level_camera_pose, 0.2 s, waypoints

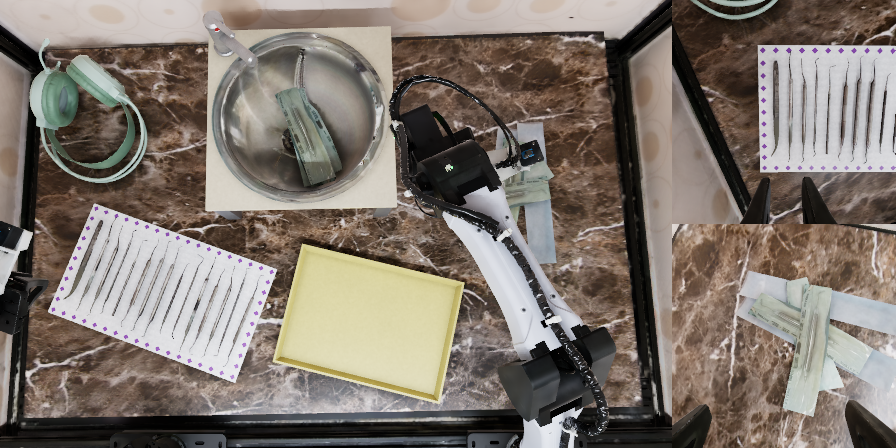R 214 755 179, 52 81 27, 34 9 -94, 94. L -479 735 7, 12 95 30, 94 -1 -34, 20. Camera 885, -2 99 13, 100 2 0
R553689295552581527534509406094 L380684252512595530594499466020

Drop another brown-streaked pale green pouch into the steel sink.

R559696290556581514524501403094 L380684252512595530594499466021
